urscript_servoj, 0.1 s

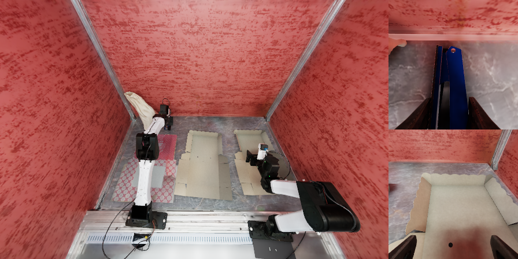R joints 4 90 21 49 5 0, 389 -296 84, 94 -2 -35, -1 -100 5, 88. L joints 1 150 132 -33 -4 -3, 648 326 31, 61 7 -79, 10 -99 -1, 44. Camera -43 67 800, 63 4 -77, 8 -100 1
servoj([0.0645, 1.5761, 0.3601, 0.8579, 0.0816, -0.0073]) # right
rq_move(0) # right
servoj([0.0127, 2.6211, 2.2974, -0.5826, -0.0661, -0.0563]) # left
rq_move(127) # left

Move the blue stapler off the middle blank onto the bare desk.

servoj([0.0209, 2.6279, 2.2729, -0.5273, -0.0431, -0.0531]) # left
rq_move(255) # left
